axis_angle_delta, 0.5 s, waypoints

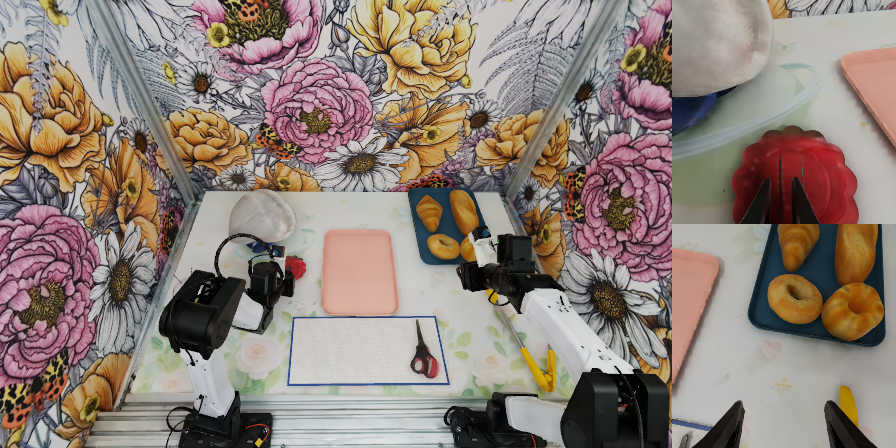R 339 -295 139, 66 11 -75, 17 -99 0, 59. L 415 209 27, 86 -18 -48, -21 -98 0, 16. Camera -131 53 886, 65 0 -76, 0 -100 -1

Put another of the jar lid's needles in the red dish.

right position: 0.0 0.0 0.0; gripper: 6.0
left position: -3.4 3.5 10.1; rotation: 0.52 0.85 -0.05 7.9; gripper: 1.6
